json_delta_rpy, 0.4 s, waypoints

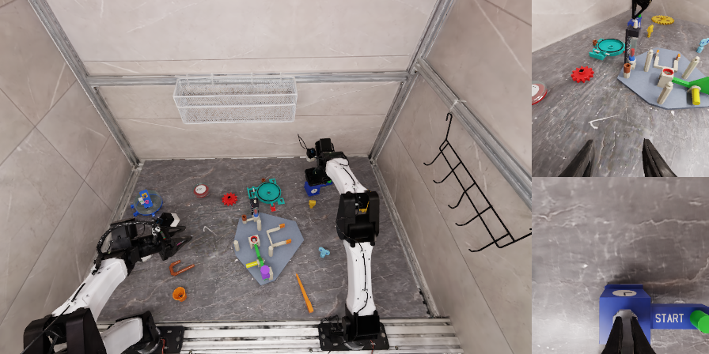R 555 -255 67, 38 10 -92, 25 -97 0, 9. L 283 221 135, 53 -73 -43, -80 -60 1, 41. Camera -104 -50 896, 64 0 -77, -2 -100 -1

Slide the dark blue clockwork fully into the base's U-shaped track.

{"right": {"position": {"x": -48.9, "y": 26.9, "z": 68.2}, "rotation": {"roll": 0.4, "pitch": -4.9, "yaw": -1.2}, "grip": 0.00}, "left": {"rotation": {"roll": 0.1, "pitch": -0.1, "yaw": -0.1}, "grip": 0.43}}
